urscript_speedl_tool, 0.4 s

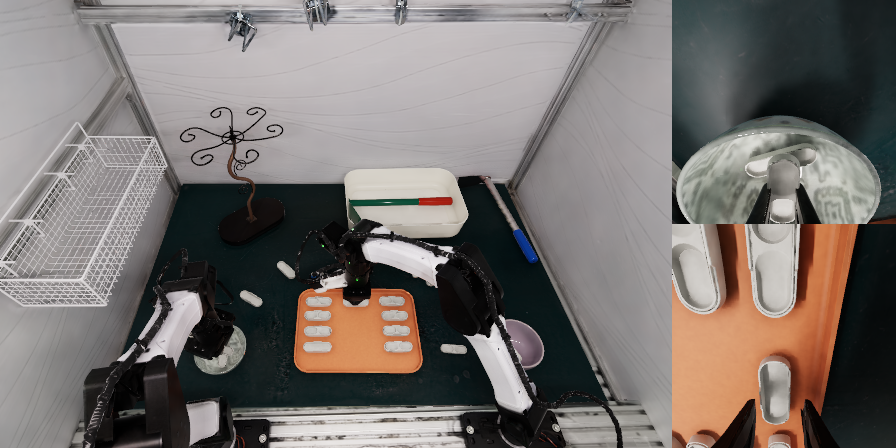R 56 827 458, 1 100 0, 0 0 100, 33. L -261 806 314, 0 100 1, 33 -1 94, 18. Camera 865, 1 76 65, 100 -1 0

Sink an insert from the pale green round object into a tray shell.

speedl(in_tool([-0.029, -0.010, -0.051, 0.00, -0.02, 0.23]), a=5) # right
rq_move(166) # right
speedl(in_tool([-0.032, 0.016, -0.077, 0.01, 0.00, 0.57]), a=5) # left
rq_move(222) # left
